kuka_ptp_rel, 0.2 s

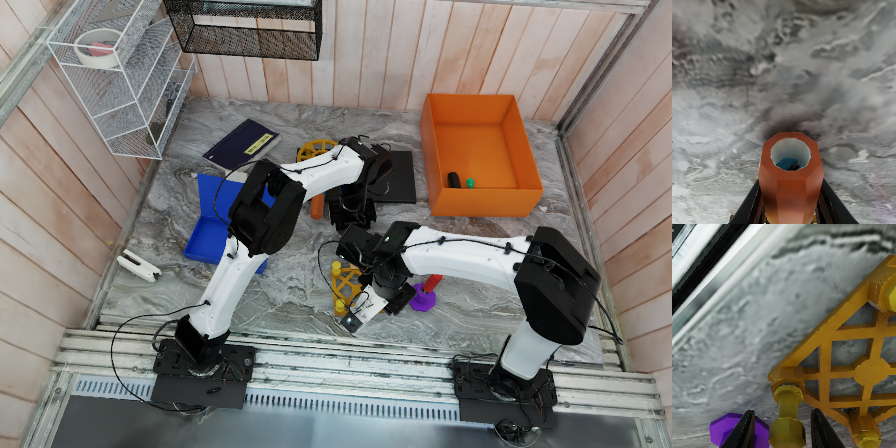R joints 62 98 64 -57 2 -78, 142 -56 52, 2 -3 -100, 66 75 -1, 37. L joints -38 135 110 -73 8 -48, 317 22 23, -18 -2 -98, 17 -99 -1, 29. Camera -186 33 894, 52 3 -85, 7 -100 1

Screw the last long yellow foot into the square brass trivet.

R: PTP_REL {A1 -0.03, A2 0.10, A3 0.12, A4 -0.13, A5 0.00, A6 -0.05}
R: GRIP(36.6)
L: GRIP(0.0)
